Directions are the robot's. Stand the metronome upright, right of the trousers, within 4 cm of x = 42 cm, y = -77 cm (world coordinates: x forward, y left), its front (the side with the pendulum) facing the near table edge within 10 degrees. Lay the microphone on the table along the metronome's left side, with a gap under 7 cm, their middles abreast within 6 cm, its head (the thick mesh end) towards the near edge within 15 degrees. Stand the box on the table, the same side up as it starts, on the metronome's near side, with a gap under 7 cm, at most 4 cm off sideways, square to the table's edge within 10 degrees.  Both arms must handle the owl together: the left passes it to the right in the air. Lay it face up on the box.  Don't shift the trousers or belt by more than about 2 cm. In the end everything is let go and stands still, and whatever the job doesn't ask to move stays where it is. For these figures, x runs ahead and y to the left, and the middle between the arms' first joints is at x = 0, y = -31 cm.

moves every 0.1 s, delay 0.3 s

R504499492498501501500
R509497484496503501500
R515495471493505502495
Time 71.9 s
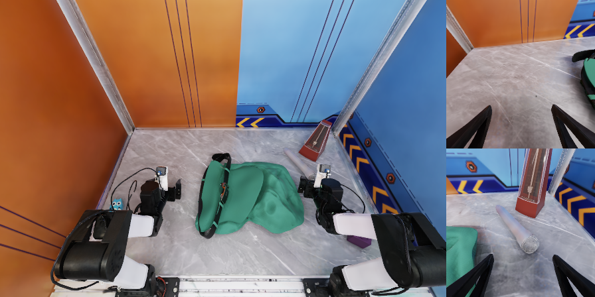C549 R593681362517544588598497483092 L441682363502540592600506495092

R520495462490507503495
R521501456487508504500
R520508453484509505500
R520514450481509505500
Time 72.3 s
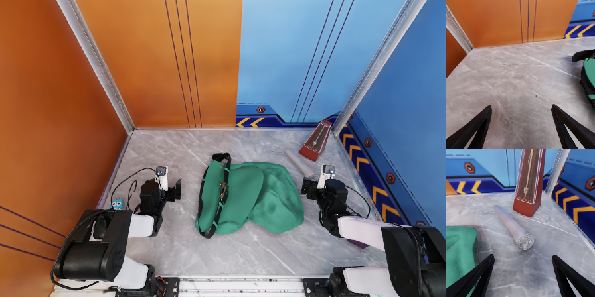C549 R595677358519545587598497480089 L441682363502540592600506495092

R520516449479509506500
R514516460483507505500
R512511462484507505500
R513504462485507505500
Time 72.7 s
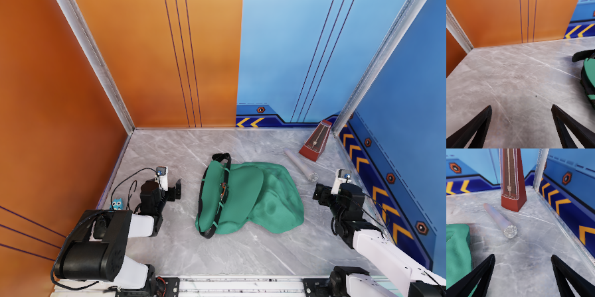C549 R603673346526552581596498471088 L441682363502540592600506495092

R518497458486509505500
R513496468489507504500
R511500466487506504500
R512503462486507504500
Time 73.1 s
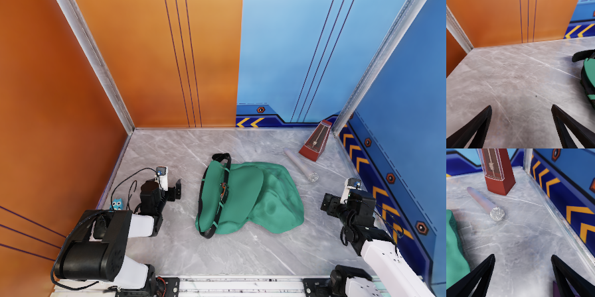C549 R608675335530564570593497463088 L441682363502540592600506495092

R517499457485509504500
R511497467489505503500
R508502471490503503500
R507507473492501502500
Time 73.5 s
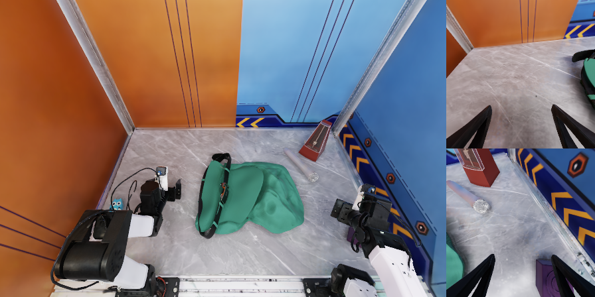C549 R614674325534572560588497453088 L441682363502540592600506495092

R508508474493501502500
R506507478494500501500
R502507483494498501500
R500507487495498501500
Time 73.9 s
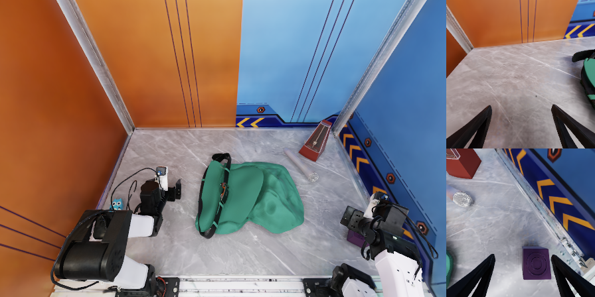C549 R620674316537578551584495446088 L441682363502540592600506495092

R499509490496498502500
R499510492497498501500
R499511492498498501500
R499512493498498501500
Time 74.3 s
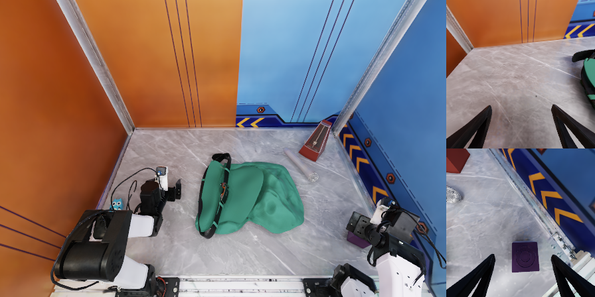C549 R622675311539579548583493444088 L441682363502540592600506495092

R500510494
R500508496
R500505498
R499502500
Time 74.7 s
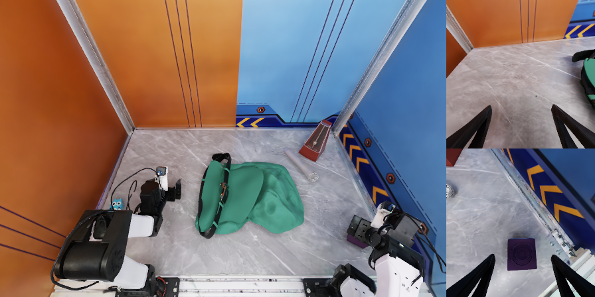C549 R623677308538580546583492444088 L441682363502540592600506495092

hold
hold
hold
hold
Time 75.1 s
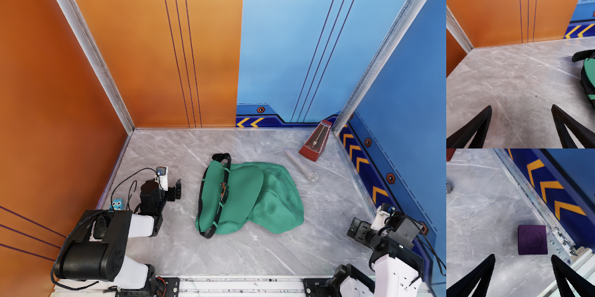C549 R623679307537581545583492445088 L441682363502540592600506495092

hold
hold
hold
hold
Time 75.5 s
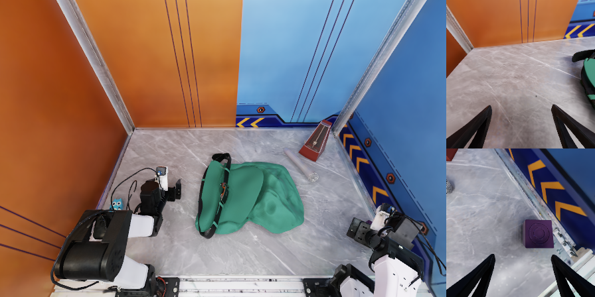C549 R623679308537581546584492446088 L441682363502540592600506495092

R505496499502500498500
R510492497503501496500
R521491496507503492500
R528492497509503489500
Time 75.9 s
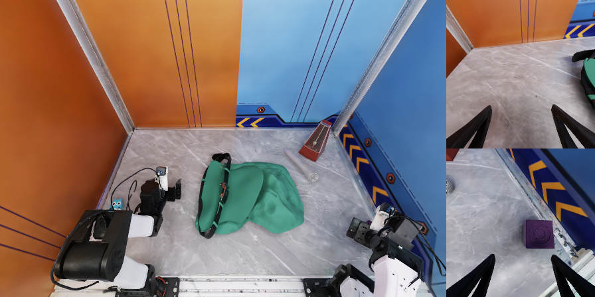C549 R623679308537580546584492446088 L441682363502540592600506495092

R528504503507501491500
R524513511505499494500
R517519517500496502500
R513519516496496507500
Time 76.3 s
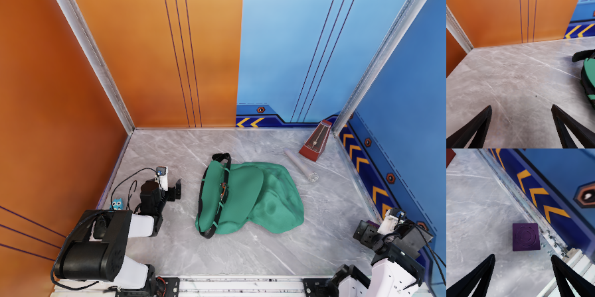C549 R630678305546575548579490440088 L441682363502540592600506495092

R511510515496497507500
R511502514497498505500
R512496514499498503500
R510498512498498504500
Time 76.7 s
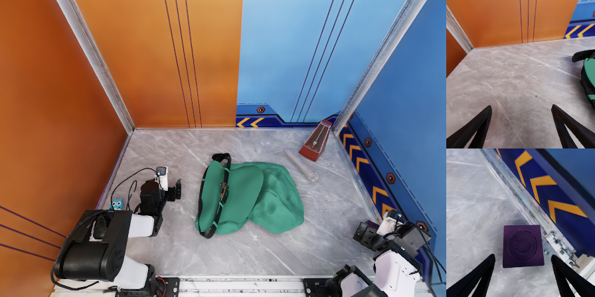C549 R633689307538581545581494442088 L441682363502540592600506495092

R506501510498498505500
R505501509498498504500
R504499508499499503500
R504499508498499503500
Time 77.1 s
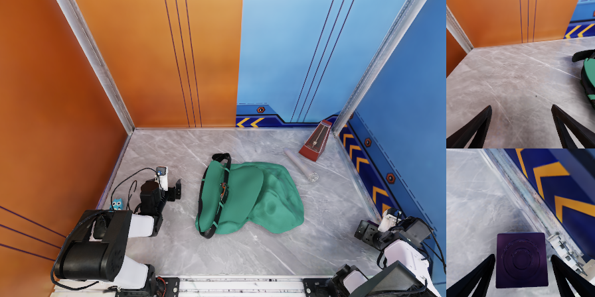C549 R635691309532585541582497443088 L441682363502540592600506495092

R504500509498498504500
R503501509498498504500
R502499507498499503500
R501497506
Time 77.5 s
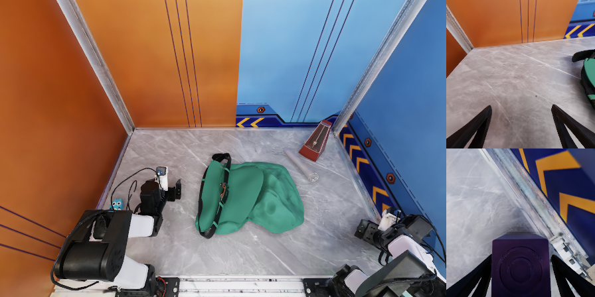C549 R636693310528588538582499443088 L441682363502540592600506495092

R501495505
R500496504
R500497503
R500497503
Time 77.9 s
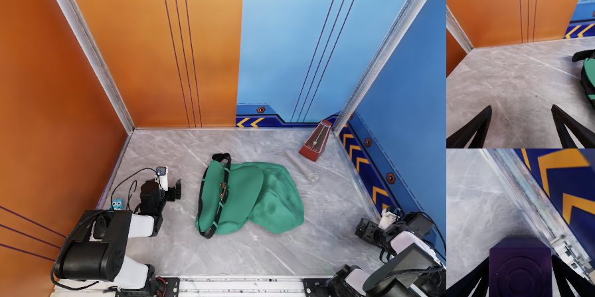C549 R637694311526589537583500444088 L441682363502540592600506495092

R500498502
hold
R498501499
hold
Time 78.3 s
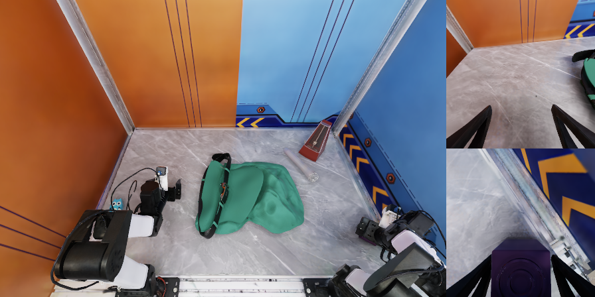C549 R637693312526589538583500445088 L441682363502540592600506495092

hold
hold
hold
hold
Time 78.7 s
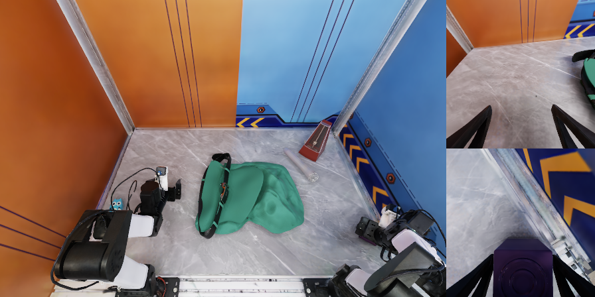C549 R636693311524590537583500445088 L441682363502540592600506495092

R501500500501500500460
R501500500500500500460
R501500500500500500460
R501500500500500500460
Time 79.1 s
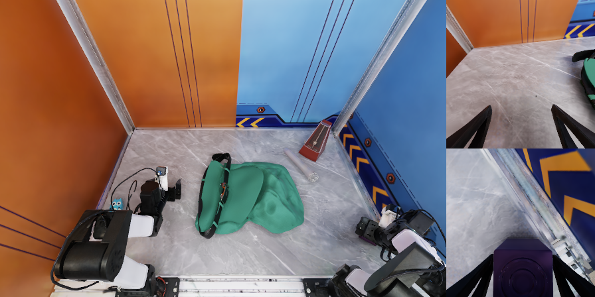C549 R636693311524590537583500445078 L441682363502540592600506495092

R501500500500500499460
R500500500500500499460
R501492503501497499490
R501485505501495499490
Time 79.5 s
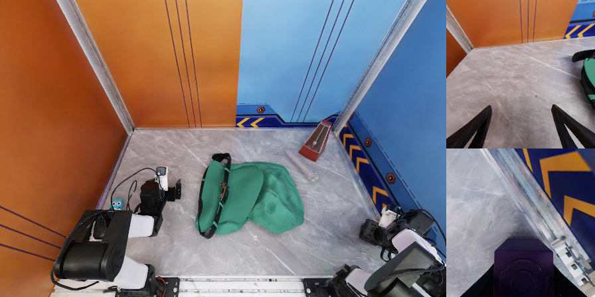C549 R636693312524590537583500445057 L441682363502540592600506495092

R498473517501489499490
R495464529502482499490
R490469539501478499490
R485482542500477501490
R482496533498480503490
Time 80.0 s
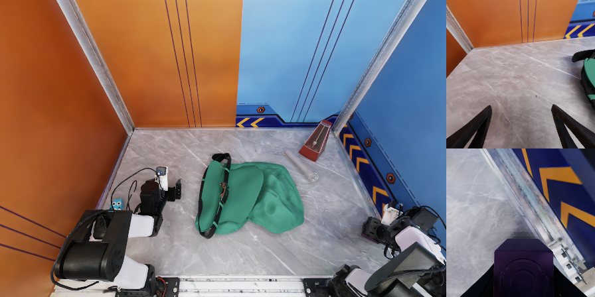C549 R637688314524589538585499448057 L441682363502540592600506495092

R483503533499482503490
R485504536500482502490
R487504540501482501490
R489507538503483500490
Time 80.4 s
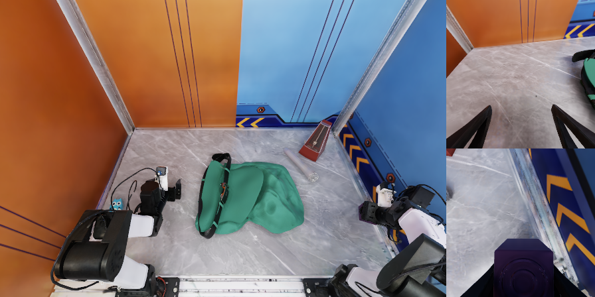C549 R635682327516589542594499467057 L441682363502540592600506495092

R492509533504485499490
R493509527504487499490
R495507524504488499490
R496504522504489499490
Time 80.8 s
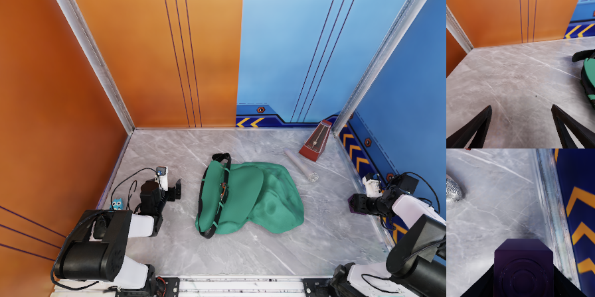C549 R631686336507591541598501482057 L441682363502540592600506495092

R497501519505491498490
R497502515504492499490
R496503512504493499490
R496505511503494500490
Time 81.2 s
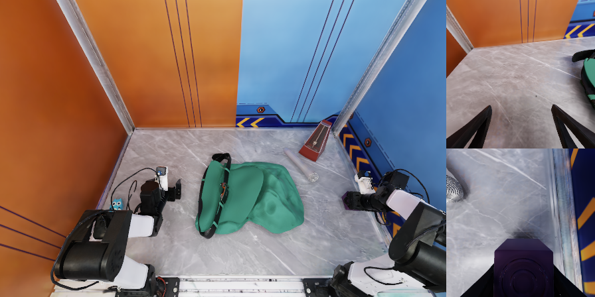C549 R630690341503591542600501491057 L441682363502540592600506495092

R495506510503494500490
R495507510502493501490
R495505508502494500490
R496502507502495500490
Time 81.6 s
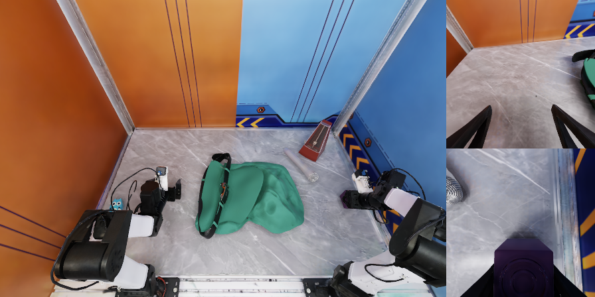C549 R629692344503590543600500494057 L441682363502540592600506495092

R496500505502496500490
R496500504502496501490
R496500504502496501490
R496500504502497501490
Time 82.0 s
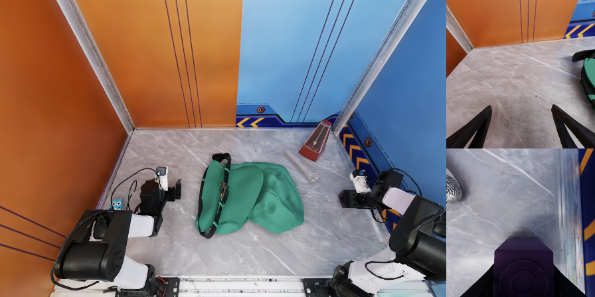C549 R629693345501590543600500497057 L441682363502540592600506495092

R497500503502497500490
R498500502
R498500501
hold
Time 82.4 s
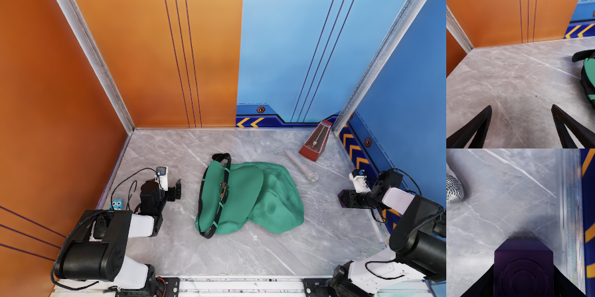C549 R629693345500590544600500498057 L441682363502540592600506495092

R498501499
R499501499
R499501498
R499501498
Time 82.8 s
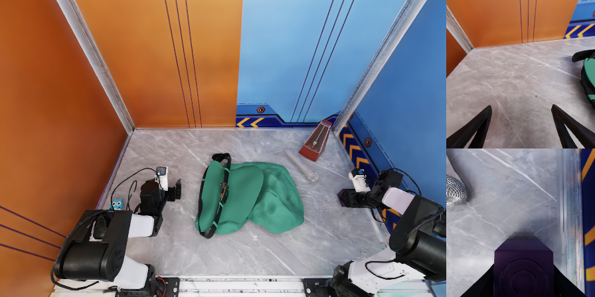C549 R628693346500589545600500500057 L441682363502540592600506495092

R499501498
R499501498
R500501498
hold
hold
hold
R500500499500501500528
R500500500500501500528
R500500500500501500524
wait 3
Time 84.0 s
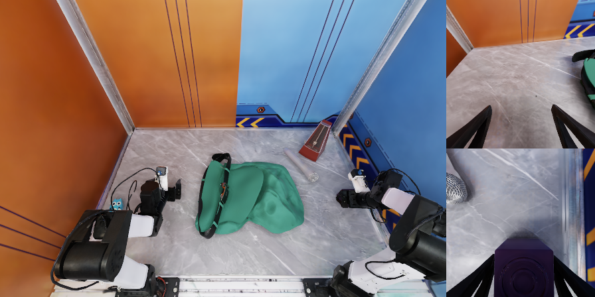C549 R628693346500589545600500500083 L441682363502540592600506495092

R500494498501501499500
R501488496503501498500
R501472492507502495500
R502458490510503493500
R499445495510508494500
R496441501508512496500
R490445516505518499500
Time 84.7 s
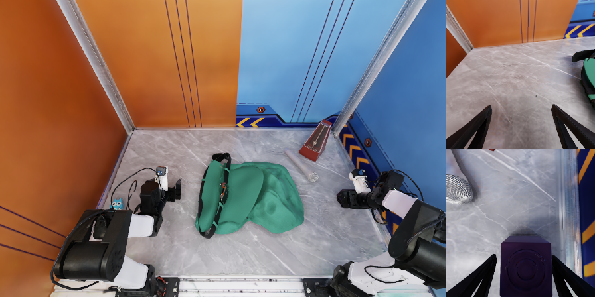C549 R627689345502587549600497500083 L441682363502540592600506495092

R486446531504521501505
R484451543505525501505
R487457546506528502500
R492470542504528502500
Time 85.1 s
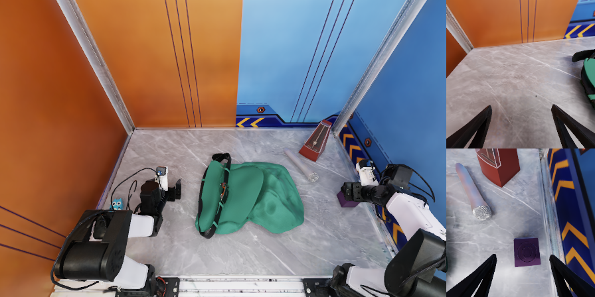C549 R623671348511581558599493492084 L441682363502540592600506495092

R497476536504527502500
R500477532504525500500
R504481522503520499500
R503480524504518499500
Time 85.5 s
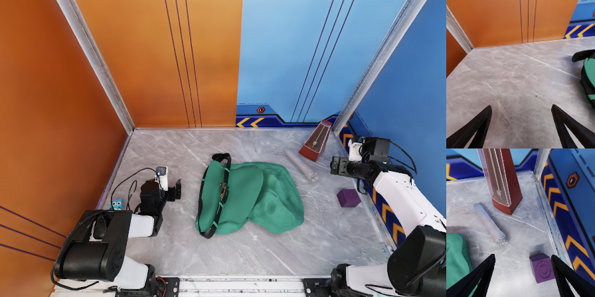C549 R614658364518577561597496476088 L441682363502540592600506495092

R501479526504518499500
R497476534506518499500
R498480526505515498500
R500481525505516498500
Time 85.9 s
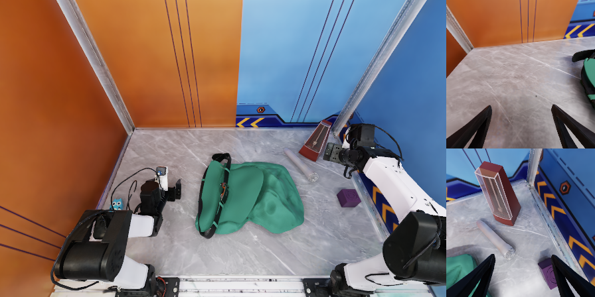C549 R611652373527576560592498461088 L441682363502540592600506495092

R501482526504516498500
R499478535505517498500
R500483526504514498500
R503489523503512498500
